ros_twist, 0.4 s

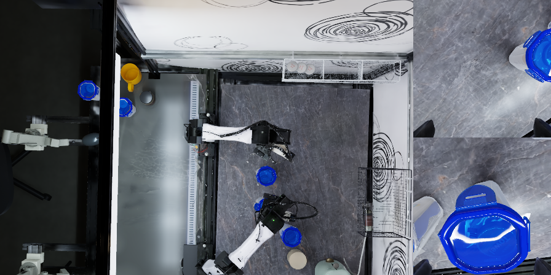R 263 -10 172, 2 4 -100, -24 -97 -5, 93. L 276 260 235, 29 -21 -93, -57 -82 1, 94. Camera 23 256 2016, -1 2 -100, 100 2 -1

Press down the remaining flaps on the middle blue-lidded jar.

right_twist: {linear: {x: 0.004, y: -0.020, z: 0.003}, angular: {x: 0.00, y: -0.02, z: -0.02}}
right_gripper: {position: 0.095}
left_twist: {linear: {x: 0.000, y: 0.000, z: 0.000}, angular: {x: 0.00, y: 0.00, z: 0.00}}
left_gripper: {position: 0.094}
